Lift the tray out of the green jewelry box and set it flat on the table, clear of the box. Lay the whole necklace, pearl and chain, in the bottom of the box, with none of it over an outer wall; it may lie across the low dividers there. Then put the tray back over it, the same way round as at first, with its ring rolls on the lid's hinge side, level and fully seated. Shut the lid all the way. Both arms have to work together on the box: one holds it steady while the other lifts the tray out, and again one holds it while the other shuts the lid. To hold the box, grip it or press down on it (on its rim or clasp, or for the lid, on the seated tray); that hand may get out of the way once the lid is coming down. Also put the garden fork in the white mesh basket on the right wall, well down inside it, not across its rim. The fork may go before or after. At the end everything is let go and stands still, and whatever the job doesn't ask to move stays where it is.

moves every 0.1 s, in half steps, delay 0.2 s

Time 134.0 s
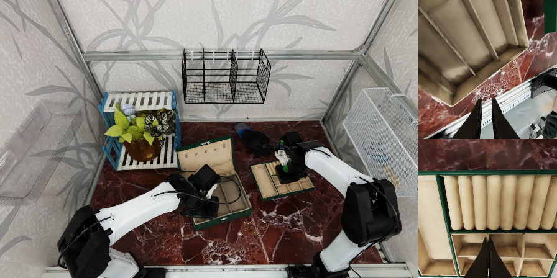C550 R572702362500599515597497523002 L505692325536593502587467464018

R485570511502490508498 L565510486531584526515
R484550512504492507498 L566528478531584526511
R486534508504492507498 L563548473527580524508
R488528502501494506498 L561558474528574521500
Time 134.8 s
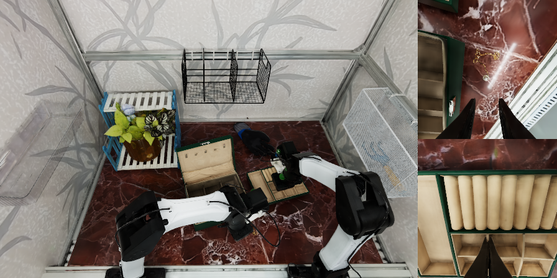C550 R571713364498598518597497526002 L524705315516599504541497409038

R489524488494494506517 L507516512506506499500
R492522486493496504500 L503512510
R496516489495496503500 L501508506
R497506495 L499506505
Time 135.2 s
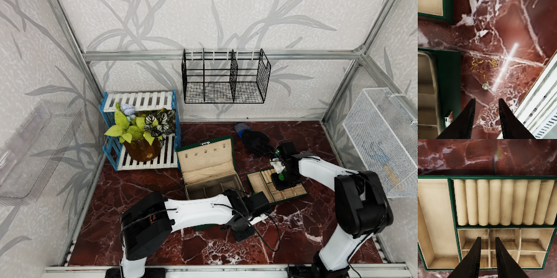C550 R570715364497599517596499527025 L526708316518598506538499408038

R498502497 L499506505
L496506505
L498504504
L499504503
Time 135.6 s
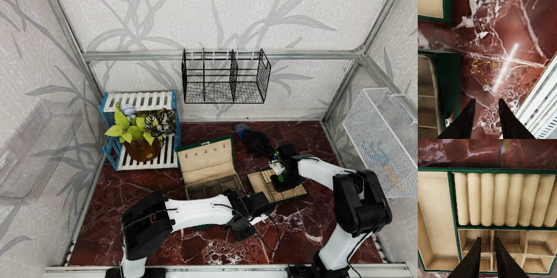C550 R570716363495599516596500528025 L526708317518598507537500407038

hold
hold
hold
hold
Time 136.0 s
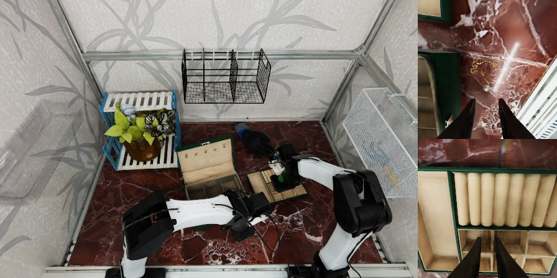C550 R570716363495599516596500528025 L526709317517598507536500407038

hold
L500506500
L500512500
L498530501
L497544502
L497550502
L499546505
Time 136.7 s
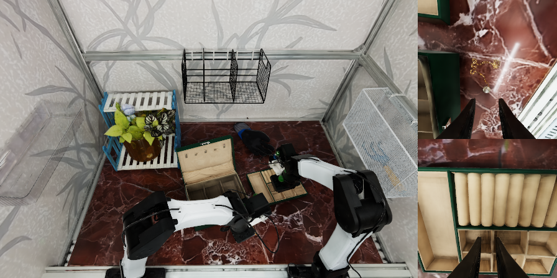C550 R570716363495599516596500528025 L526711317517598507536500407038

L504532507
L507522508
L505516509
L501512506
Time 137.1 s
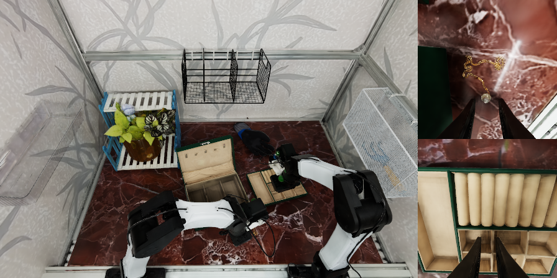C550 R570716363495599516596500528025 L525719316516598506536500407038

L498512504
L495512503
L494512501
L494512501
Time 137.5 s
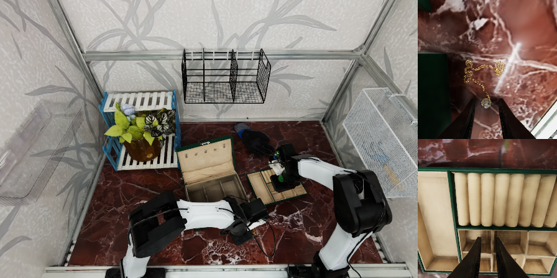C550 R570716363495599516596500528025 L527719317518598507536500407038

L492512502
L491512501
L491512501
L491512501
L491512501
L491512501
L491512501
L491512501
L491512501
L491512501498498504470
L491512501498498504470
L490512499498498504484
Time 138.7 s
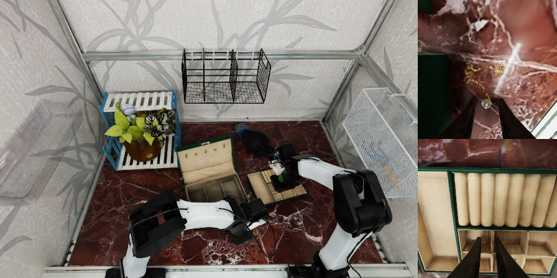C550 R570716363495599516596500528025 L527719317519598508536500407024

L489512497496500505495
L489512497496500505495
L489512497496500505495
L489500497
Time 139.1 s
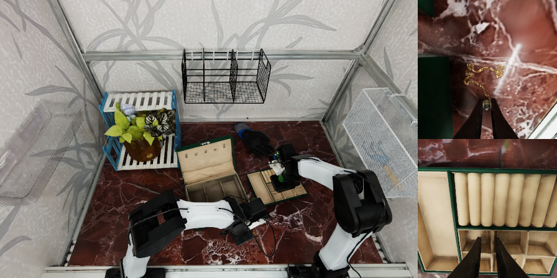C550 R570716363495599516596500528025 L527719317519598508536500407014

L489488497
L487462498
L491434501
L495424499
L507416500
L513424502502500492490
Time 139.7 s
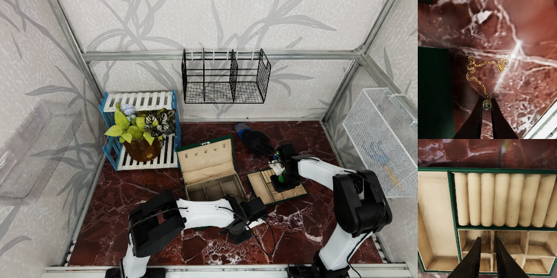C550 R570716363495599516596500528025 L524717317513599506537500407014

L513434502503500489490
L514442501505500488490
L517446502505500488490
L518446503505500488490
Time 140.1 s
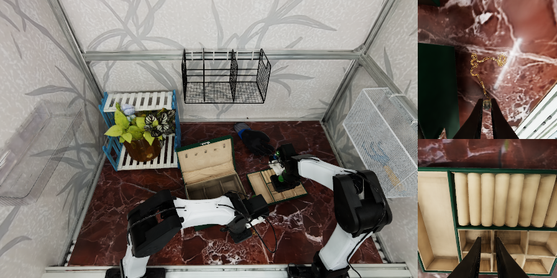C550 R570716363495599516596500528025 L524714317512599505537500407014

L518446503504500486490
L520450502504500486490
L514466501504500491490
L507488500
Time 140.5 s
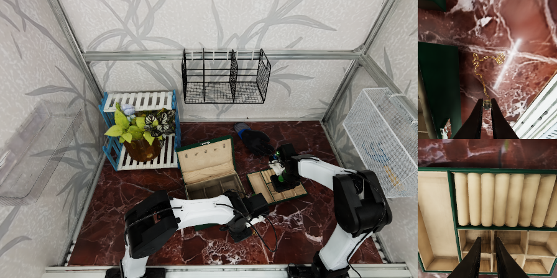C550 R570716363495599516596500528025 L525709317516599507537501407014

L501504497
L499508498
L499508498
L500508500
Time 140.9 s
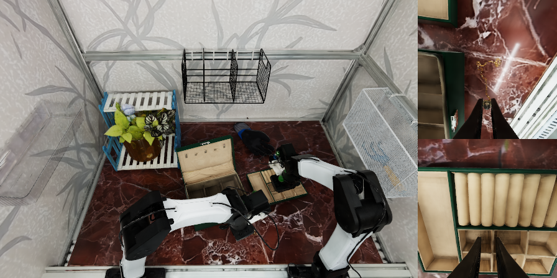C550 R570716363495599516596500528025 L526707318518598508537501407014

L500508500
L500508500
L500508500
L500508500
L500508500
L500506500
L500506500
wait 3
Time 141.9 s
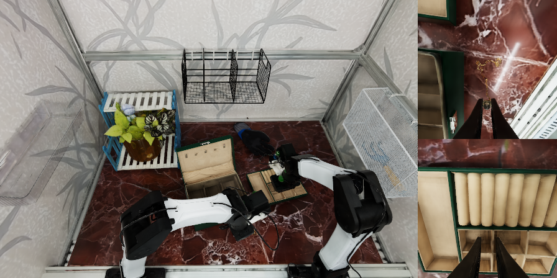C550 R570716363495599516596500528025 L525708318517598507537501407014

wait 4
L499484498501500497490
L499468498501500495490
L499424498505500485490
L497380499509500476490
L500336500512500468490
L501314502514500464490
